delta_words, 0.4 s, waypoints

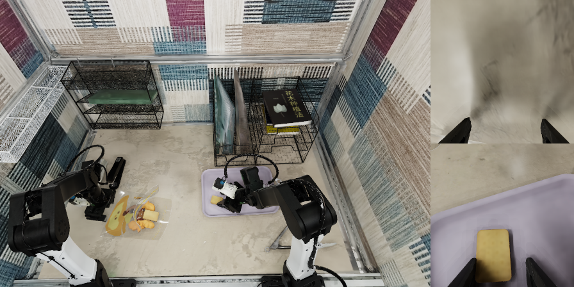R 11 891 439, -71 67 24, 31 -1 95, 50. L -443 888 391, -3 100 0, 12 1 99, 70. Camera 909, -1 77 63, 100 2 0

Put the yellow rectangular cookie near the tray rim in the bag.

R left 4 down 7 near 3 tipnear 1 tipleft 1 close 50 L right 0 tipaway 0 open 1
